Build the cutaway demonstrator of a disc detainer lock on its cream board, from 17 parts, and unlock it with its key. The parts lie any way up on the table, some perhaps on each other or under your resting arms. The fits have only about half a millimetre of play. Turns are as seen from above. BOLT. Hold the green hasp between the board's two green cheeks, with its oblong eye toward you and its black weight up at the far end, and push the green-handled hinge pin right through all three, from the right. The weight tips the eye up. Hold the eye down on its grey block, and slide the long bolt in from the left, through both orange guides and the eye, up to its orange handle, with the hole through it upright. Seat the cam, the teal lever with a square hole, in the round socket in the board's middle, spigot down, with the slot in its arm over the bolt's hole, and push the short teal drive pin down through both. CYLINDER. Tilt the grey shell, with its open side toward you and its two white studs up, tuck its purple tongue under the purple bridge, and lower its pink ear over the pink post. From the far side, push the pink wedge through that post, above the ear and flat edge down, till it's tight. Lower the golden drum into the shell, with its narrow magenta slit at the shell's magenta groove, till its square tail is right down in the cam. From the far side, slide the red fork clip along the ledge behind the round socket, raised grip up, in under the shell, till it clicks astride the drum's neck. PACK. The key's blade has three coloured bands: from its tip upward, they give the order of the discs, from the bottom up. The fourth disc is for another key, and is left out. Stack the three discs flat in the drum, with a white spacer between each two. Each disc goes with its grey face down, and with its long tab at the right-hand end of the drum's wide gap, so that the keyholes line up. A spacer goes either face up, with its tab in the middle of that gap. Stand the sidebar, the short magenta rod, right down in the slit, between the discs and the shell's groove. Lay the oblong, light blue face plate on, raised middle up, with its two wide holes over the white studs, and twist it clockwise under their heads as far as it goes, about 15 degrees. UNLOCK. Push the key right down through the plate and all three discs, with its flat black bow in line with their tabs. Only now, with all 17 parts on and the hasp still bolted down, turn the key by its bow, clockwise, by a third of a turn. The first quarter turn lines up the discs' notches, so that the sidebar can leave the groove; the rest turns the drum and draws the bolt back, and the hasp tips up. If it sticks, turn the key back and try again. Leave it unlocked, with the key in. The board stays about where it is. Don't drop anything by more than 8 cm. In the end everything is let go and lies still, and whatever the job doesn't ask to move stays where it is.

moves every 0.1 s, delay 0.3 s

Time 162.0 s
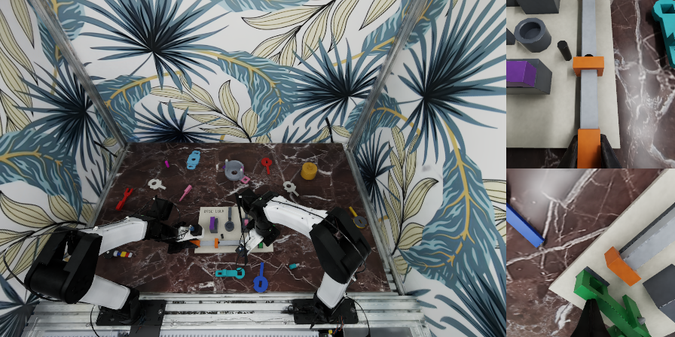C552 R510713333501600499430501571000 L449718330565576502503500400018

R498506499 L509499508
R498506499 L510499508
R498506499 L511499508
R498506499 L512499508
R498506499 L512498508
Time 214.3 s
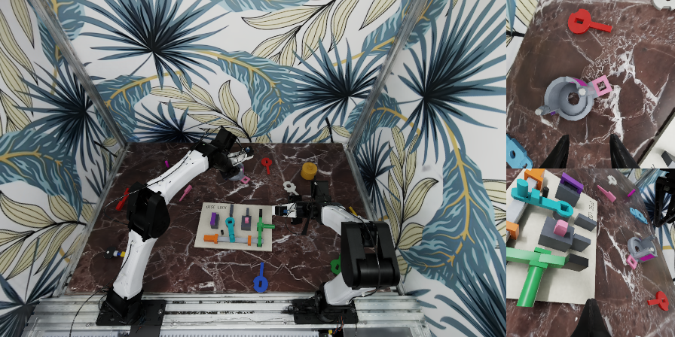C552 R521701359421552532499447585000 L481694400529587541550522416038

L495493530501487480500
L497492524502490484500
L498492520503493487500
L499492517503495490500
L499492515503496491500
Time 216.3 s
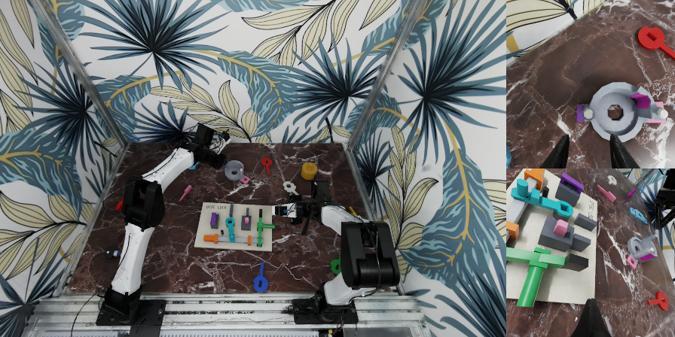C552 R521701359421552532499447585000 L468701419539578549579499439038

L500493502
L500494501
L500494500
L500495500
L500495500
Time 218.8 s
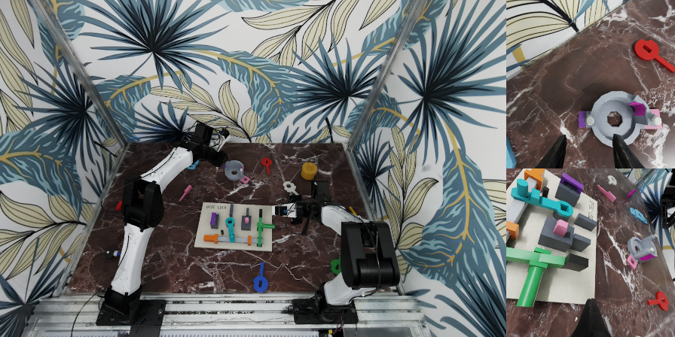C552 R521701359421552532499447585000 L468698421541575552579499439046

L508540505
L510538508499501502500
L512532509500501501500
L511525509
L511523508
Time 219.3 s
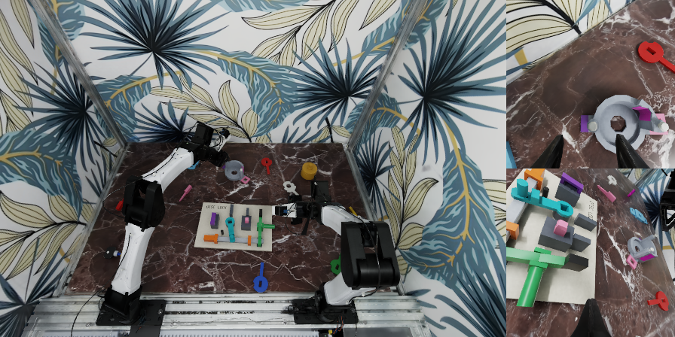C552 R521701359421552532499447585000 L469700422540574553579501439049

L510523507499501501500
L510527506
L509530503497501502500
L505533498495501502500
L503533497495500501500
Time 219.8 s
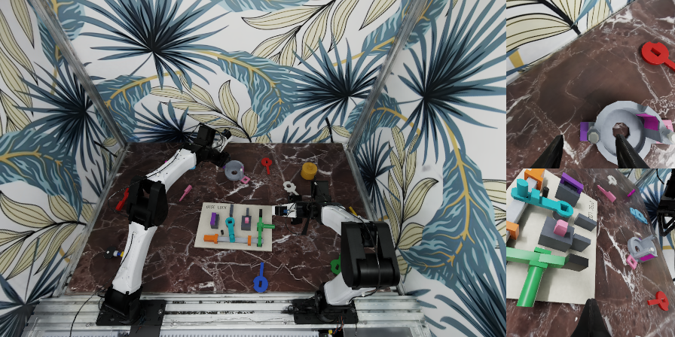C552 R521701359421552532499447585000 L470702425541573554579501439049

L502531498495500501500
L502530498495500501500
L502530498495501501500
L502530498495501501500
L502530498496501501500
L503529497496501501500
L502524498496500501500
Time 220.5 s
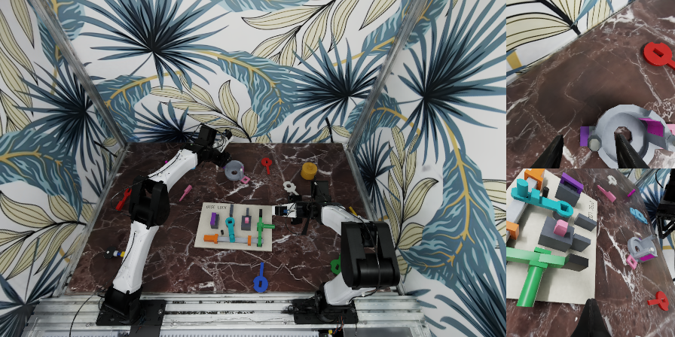C552 R521701359421552532499447585000 L471704426541574554579501439049

L502516498
L502507499
L502499500
L502497500
L502497500
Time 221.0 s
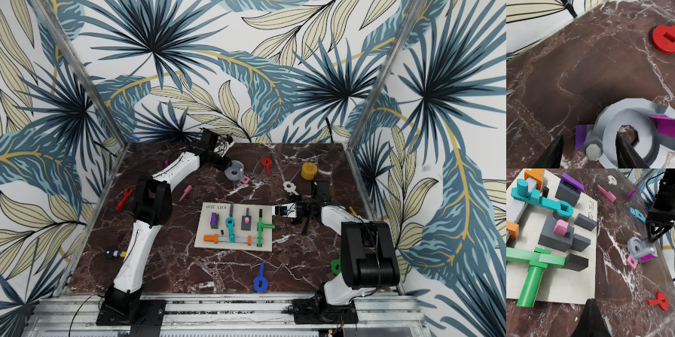C552 R521701359421552532499447585000 L471712425539577550579499439049

L502497500
L502497500
L502497500
L502497500
L501497500
L501497500
L500497500
L500497500
L500498500
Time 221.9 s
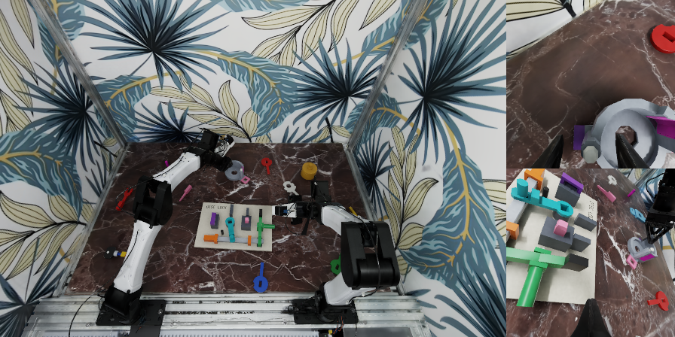C552 R521701359421552532499447585000 L471712425540577550579499439049

L500498500
L500498500
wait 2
L499498500
L500494501501500500460
L500489503502500499460
L498469500501500499478
L495449498501500500490
L504430490501495498490
L513417484503491496490
L518433470501487495490
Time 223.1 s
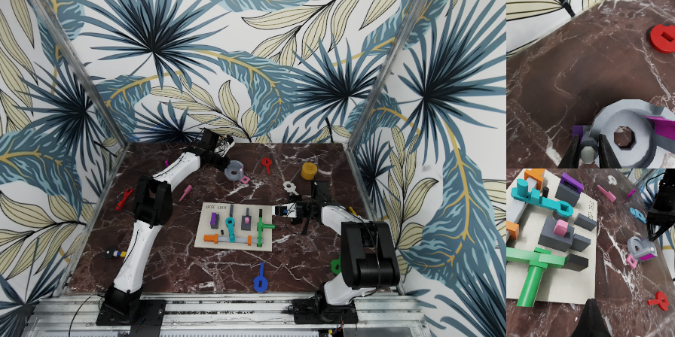C552 R521701359421552532499447585000 L471711424540577549579499439017

L520448463500484495490
L515466462499482495490
L508477466500481495490
L503480470501481495490
L501477470503482494490
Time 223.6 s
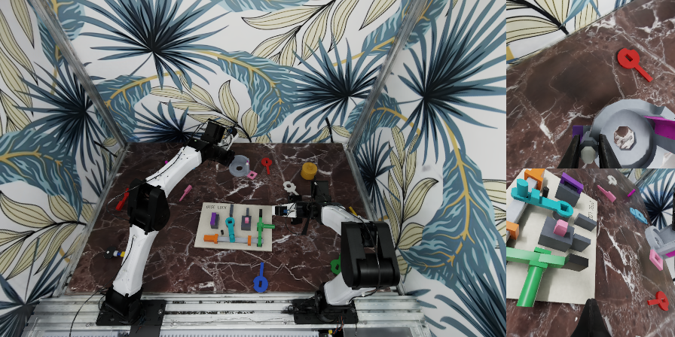C552 R521701359421552532499447585000 L479692413538578550584495446017

L500471483506485494490
L500468482507486493490
L498470480507485493490
L496476470506484494490
L498477479506487495490
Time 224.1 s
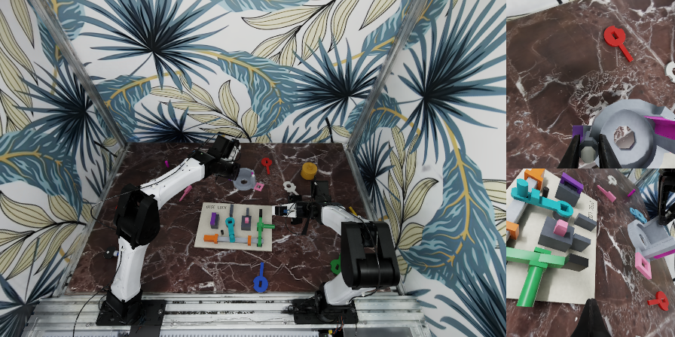C552 R521701359421552532499447585000 L482692396531581550591490460017

L496478480507487494490
L492480479507486493490
L487484471506484493490
L492481480506487494490
L492481482508487493490
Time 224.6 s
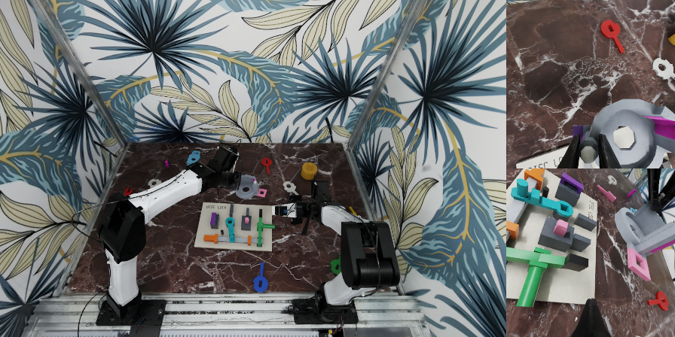C552 R521701359421552532499447585000 L482690383528580554595486471017

L488485481508486493490
L482491472507485493490
L487488481507487494490
L488490485507489494490
L488493489506490495490
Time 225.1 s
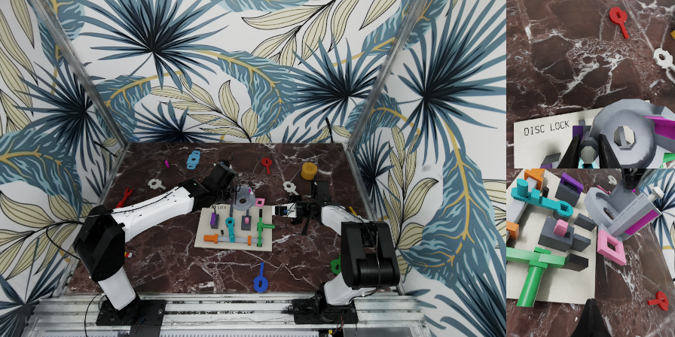C552 R521701359421552532499447585000 L479691368525579556597482482017

L485498486505491497490
L487497488505492498490
L490495493506493498490
L491492497506493498490
L492493502506494498490
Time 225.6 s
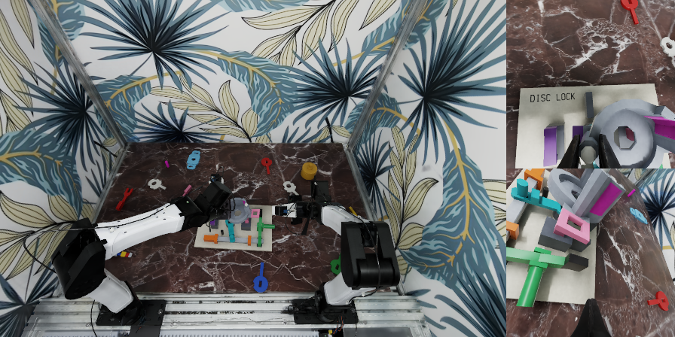C552 R521701359421552532499447585000 L474694356523578558597479490017

L492494505506494498490
L492496506506495498490
L493495507506495499490
L494494508506496499490
L495494510506496498490
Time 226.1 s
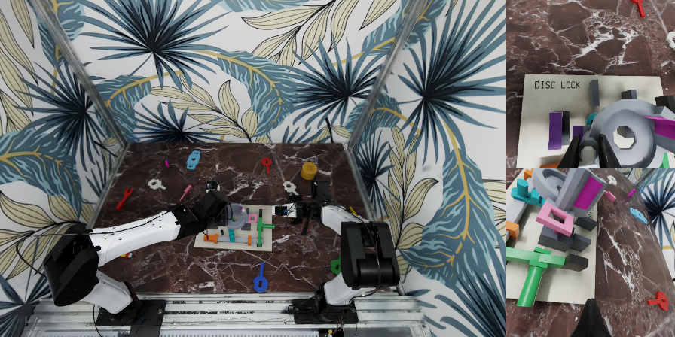C552 R521701359421552532499447585000 L472696352521578558597479493017

L495495510506496499490
L495493510506496499490
L496491510506496499490
L495491510506496499490
L495491510505496500490
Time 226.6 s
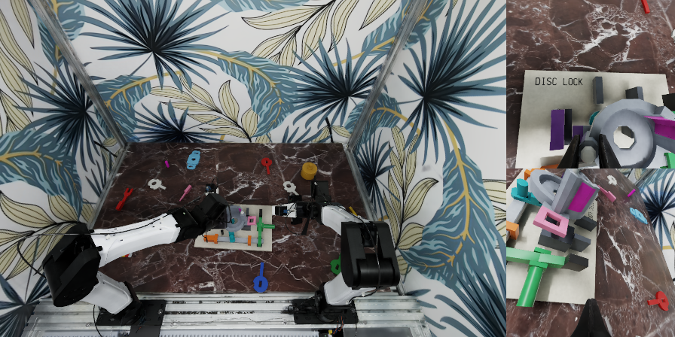C552 R521701359421552532499447585000 L471699351521578558597478493017

L495491510505496500490
L495490510505496500490
L496490509505497499490
L498491506504497499490
L499493505503498499490
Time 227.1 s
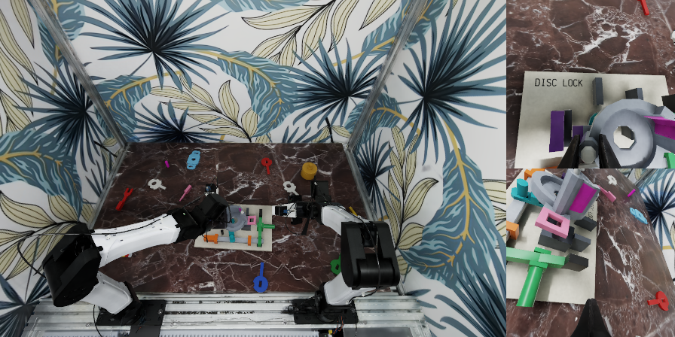C552 R521701359421552532499447585000 L471699352521577560597478494017

L499497503
hold
hold
hold
hold
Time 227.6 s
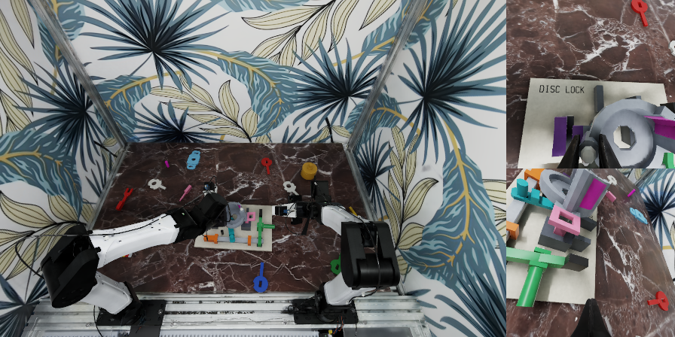C552 R521701359421552532499447585000 L470696354520575563597478495017

L499503500
L499506500
L499506500
L498510499
L497513498500501500490
L496514497
L497511497
L500506498
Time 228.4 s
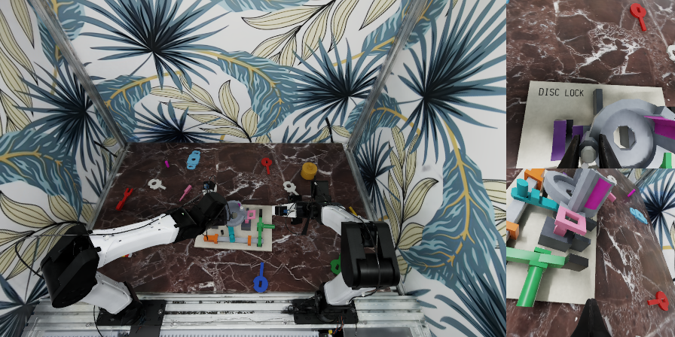C552 R521701359421552532499447585000 L470696355521574564597476496017

L501504498
L500505497
L500505497
L500505497
L500504498
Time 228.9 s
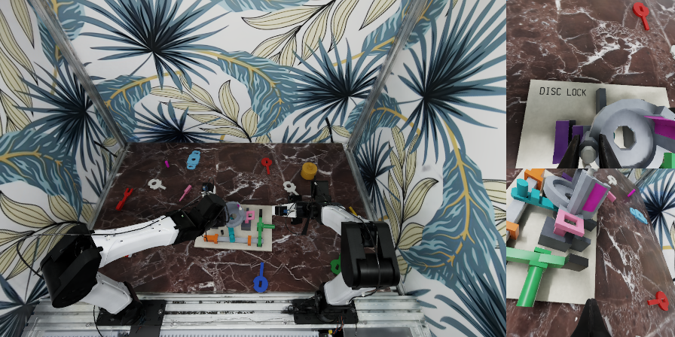C552 R521701359421552532499447585000 L469698355521573565597476496017

L500503498
L501503498
L502501499
L501501499
hold
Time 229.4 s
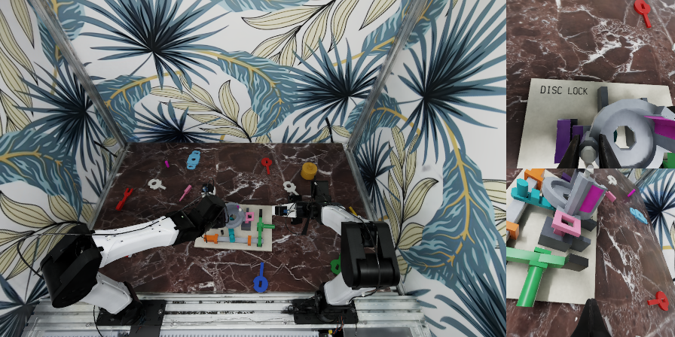C552 R521701359421552532499447585000 L469699354521574565597477495017

hold
hold
hold
L499503500
L497505500
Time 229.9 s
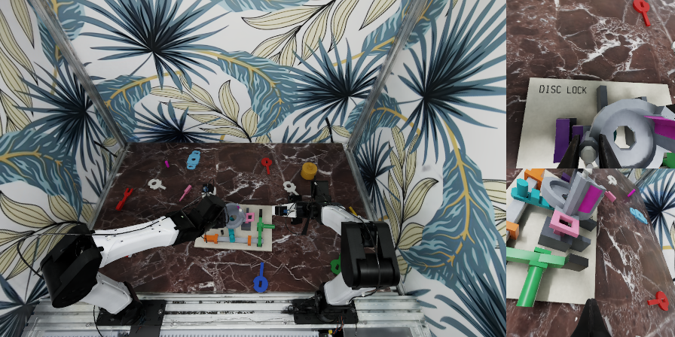C552 R521701359421552532499447585000 L469699354521574564597477495017

L495503499500499501490
L493500499
L492496500
L492496500
L491496499500500501490
L491498499
L493501500500500502490
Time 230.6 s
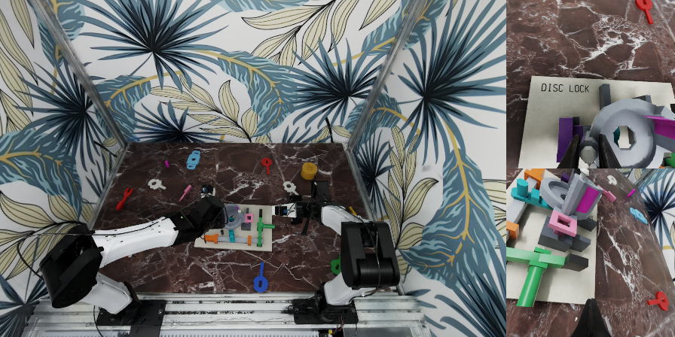C552 R521701359421552532499447585000 L468700354521574564597477495017

L495503501
L495503501
L495502501
L495502501
L496502501
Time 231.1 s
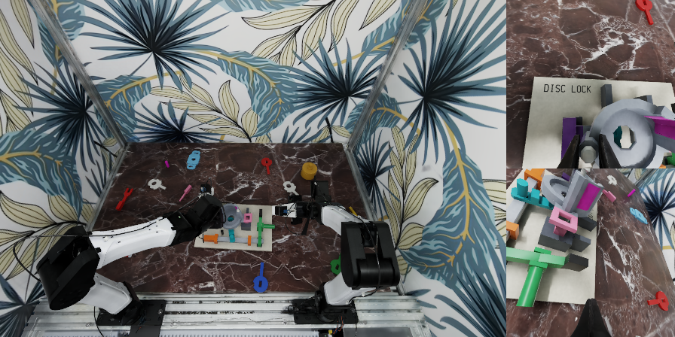C552 R521701359421552532499447585000 L467700354521574564597477494017

L496502501
L496502501
L496502501
L496502501
L497501500
L498501500
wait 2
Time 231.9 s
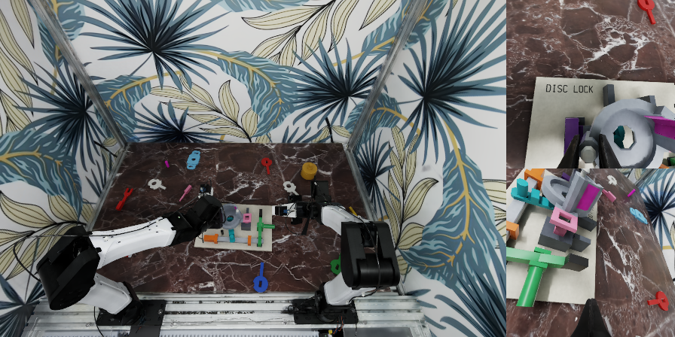C552 R521701359421552532499447585000 L466700354520574564597478495017

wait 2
L501502498499500501490
L503504496499501502490
L503504496
L503504497
L505503496498502502490
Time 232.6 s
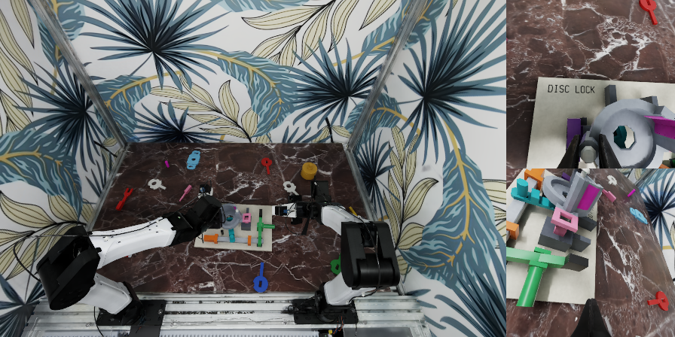C552 R521701359421552532499447585000 L466700354519574564598479495017

L506502498499502501490
L507501499500502500490
L508499500500501501490
L508496502501501502490
L508494503501501503490
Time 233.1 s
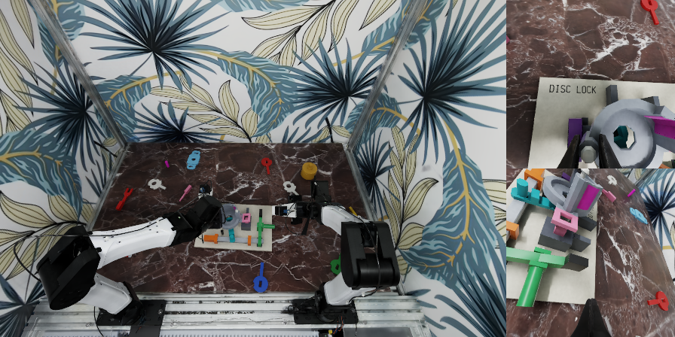C552 R521701359421552532499447585000 L466701354519574564598479495017

L508494503501501503490
L508494503501501503490
L507494503501500503490
L507494502501500503490
L507494502502500503490
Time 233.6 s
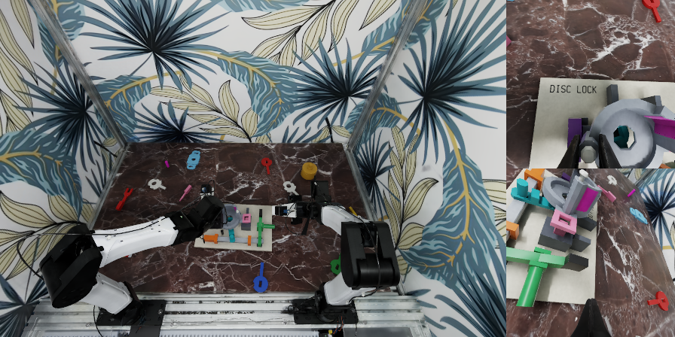C552 R521701359421552532499447585000 L466701354516575564598483495017

L507494502502500504490
L507494503502500504490
L507494503501500504490
L506494503501500503490
L506494502502500503490
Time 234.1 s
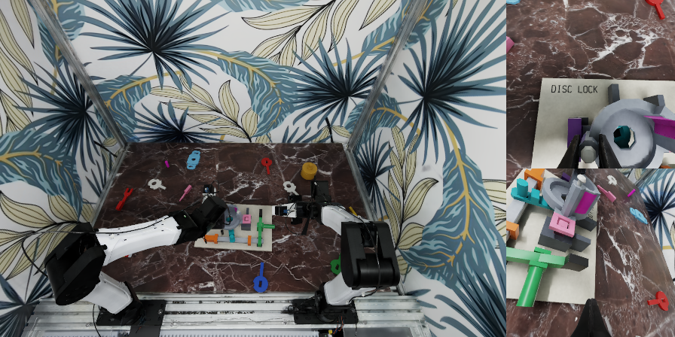C552 R521701359421552532499447585000 L467701354513575565599487495017

L506495502502500504490
L507495502502500504490
L507495503502500505490
L507495502502500504490
L507495502501500504490
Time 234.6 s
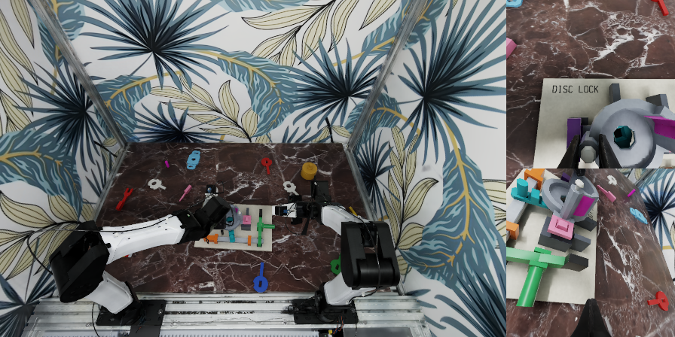C552 R521701359421552532499447585000 L467701354509576565600492495017

L508495502501500503490
L506497502
L503499501501500501490
L501500500500500501490
L500501500
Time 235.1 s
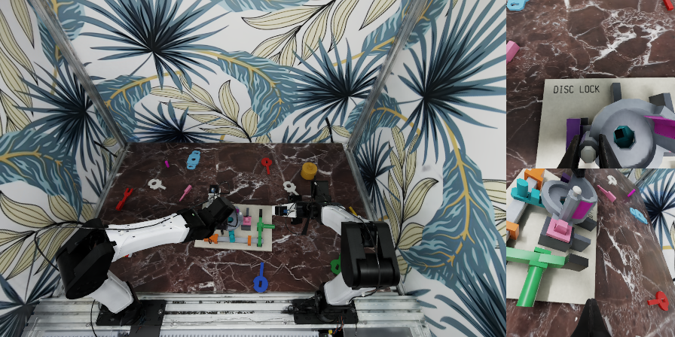C552 R521701359421552532499447585000 L468701354505576565600498495017

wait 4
L501499501500500500524
L503496502501500500524
L500484490500500500517
L498473478
L496455478497502497500
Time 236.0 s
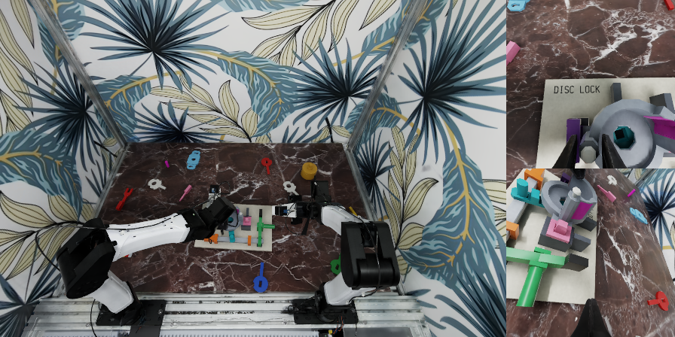C552 R521701359421552532499447585000 L468701354505576565600498495031

L494441485497503494500
L488457507496507493500
L484484520495512495500
L483507524493515498500
L491519523496517497500
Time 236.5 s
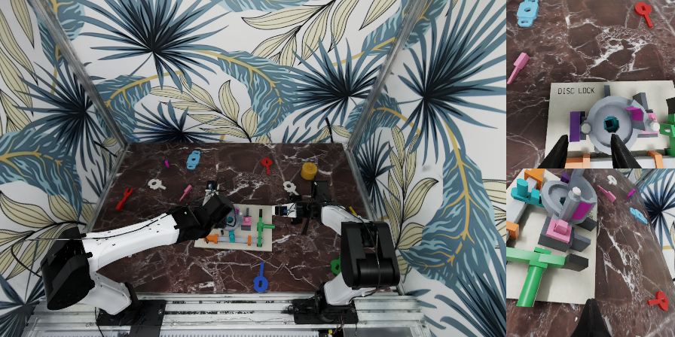C552 R521701359421552532499447585000 L468686351510573568600493493040

L497524522498518496500
L498528524500517495500
L502522520501515495500
L499519519504515494500
L494518520507515494500
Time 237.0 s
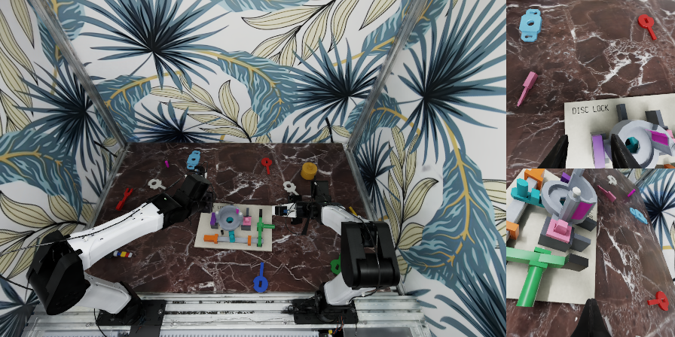C552 R521701359421552532499447585000 L458688363517574565598490486040

L487520523508515494500
L481519522511515496495
L482515519513517496495
L481511516515518496500
L493503512513516496500
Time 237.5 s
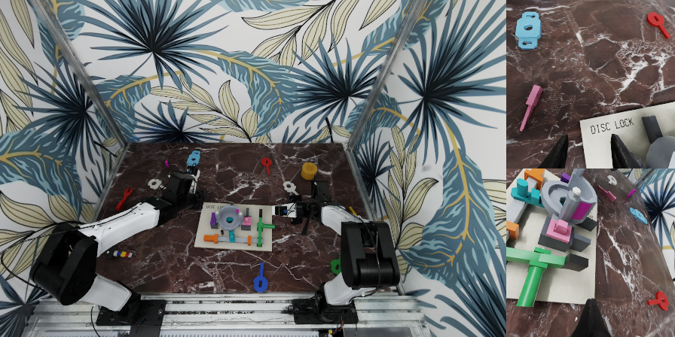C552 R521701359421552532499447585000 L448697373524570567597488477039

L491502507514515498500
L487501503516515499500
L480506501515515500500
L485503501512512500500
L493500500511512500500
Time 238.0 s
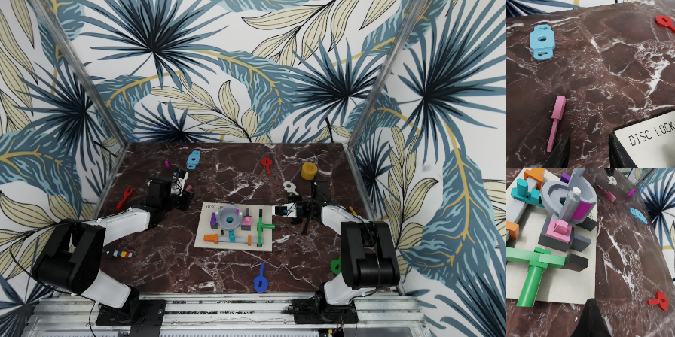C552 R521701359421552532499447585000 L436703378531561573594492466036

L497498497509510500500
L496502494506509500500
L494504494504507499500
L497504494503507499500
L500505494503507499500
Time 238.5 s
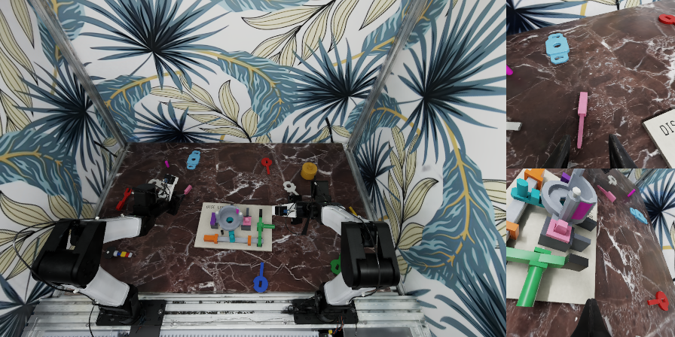C552 R521701359421552532499447585000 L426706378533553578592499461036

L501504494502506498500
L501504494502506498500
L501504494502506498500
L501505494501506498500
L504504495501506498500
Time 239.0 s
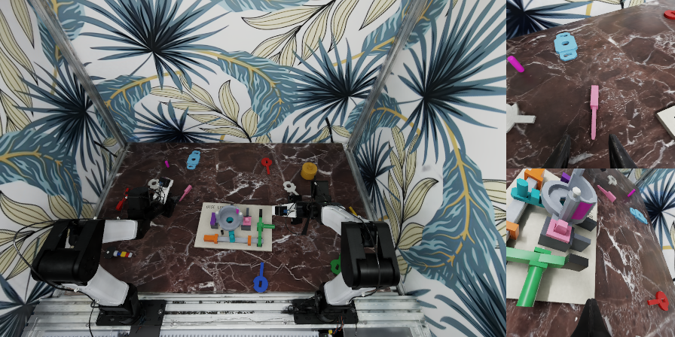C552 R521701359421552532499447585000 L421708377532551579592503461036

L507502495500506498500
L509502495500506497500
L509502495500506497500
L509502495500506497500
L509503495500506497500
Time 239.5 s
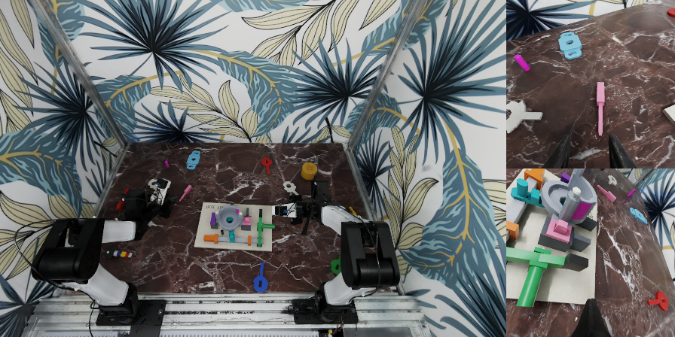C552 R521701359421552532499447585000 L419708377532551580592505461036

L507502496499505497500
L505501497499503498500
L503500499
hold
hold
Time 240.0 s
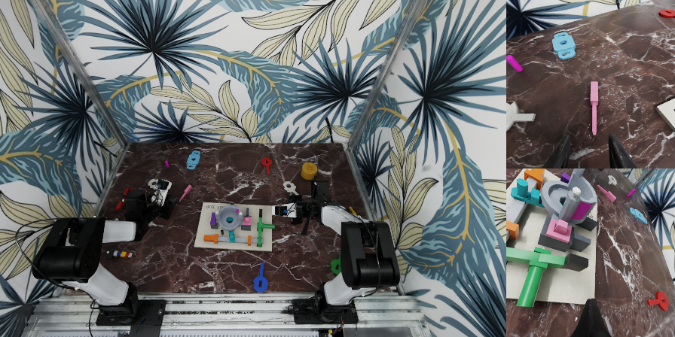C552 R521701359421552532499447585000 L421709376536550579590503457036

hold
hold
L500498503500499500505
L501496506500499500505
L506500515492499502500
L511505524484498505500
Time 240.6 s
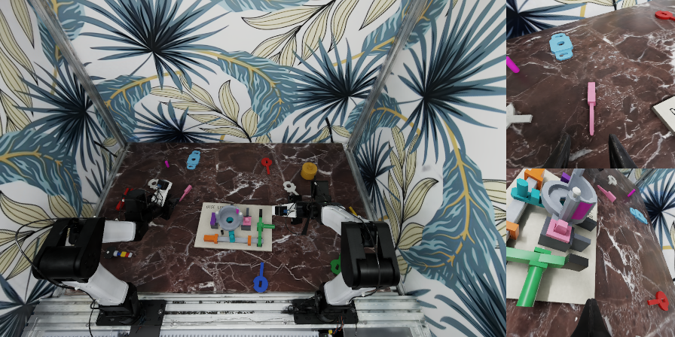C552 R521701359421552532499447585000 L421709375537550578590502456036

L516509534482498506506
L517518532481498506506
L512527525480497506500
L507525516483497505500
L505520512490496503500
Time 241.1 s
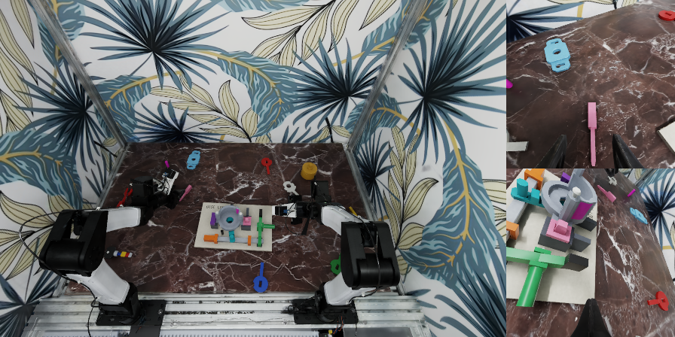C552 R521701359421552532499447585000 L427707387537558573589501454045

L504517511496497502500
L503514509498497501500
L504510512
L504503515502497501500
L505499517503498501500
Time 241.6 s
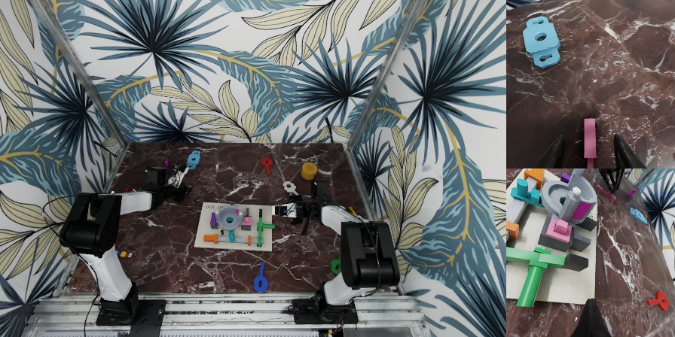C552 R521701359421552532499447585000 L430716392535568564589498454045

L504498514503498501500
L501499508
L499500504501498500500
L498501501
L498504498499499500500
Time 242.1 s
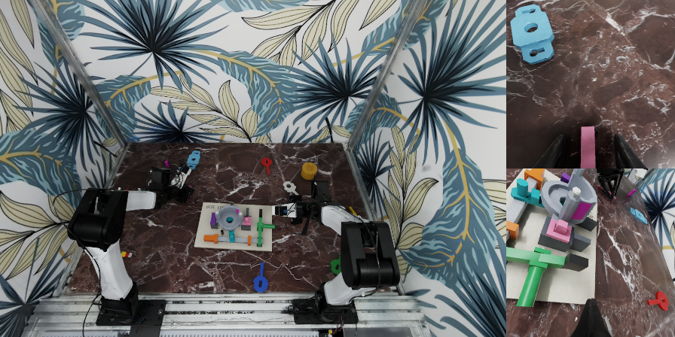C552 R521701359421552532499447585000 L431719394534569563589498454045

L498505498
L499504498
L499504499
L500503499
L500503499
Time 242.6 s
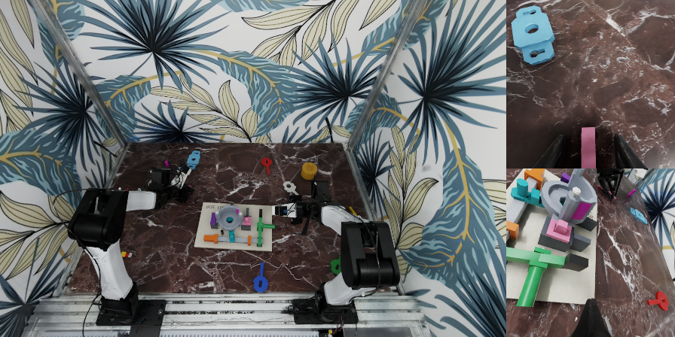C552 R521701359421552532499447585000 L431720394534569564589498454045

L500503499
L499503499
L499503499
L500502500
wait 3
R511491506495507500500 L501498502500499500460
R522483512491514499500 L502496503501500500460
